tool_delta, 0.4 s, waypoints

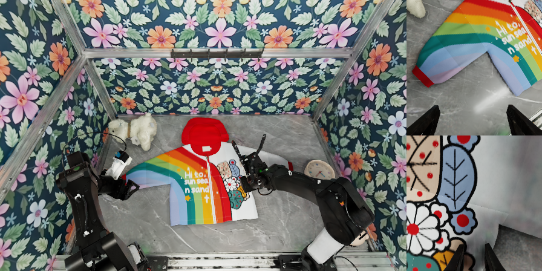R 195 876 406, -13 94 32, 94 2 34, 25. L -274 722 334, 38 83 40, 87 -18 -45, 80. Camera 902, 0 79 61, 100 0 0

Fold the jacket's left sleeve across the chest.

R495506498495500508475 L502484523503517456489
